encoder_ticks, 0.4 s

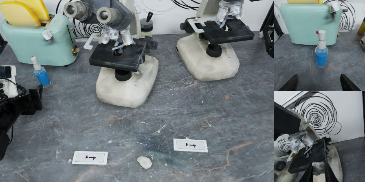R joints -21 88 36 49 -31 24, 431 -372 221, 98 18 -3, 15 -90 -41, 23. L joints 8 105 18 74 12 3, 393 327 76, 97 -7 -23, -7 -100 1, 72. Camera -59 3 553, 66 -1 -75, -4 -100 -2
1806,3044,2461,2603,1700,2317,23,2144,3246,2252,2887,2186,2085,72

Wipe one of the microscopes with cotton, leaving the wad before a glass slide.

1822,3094,2352,2746,1635,2182,15,2144,3246,2252,2887,2186,2085,72
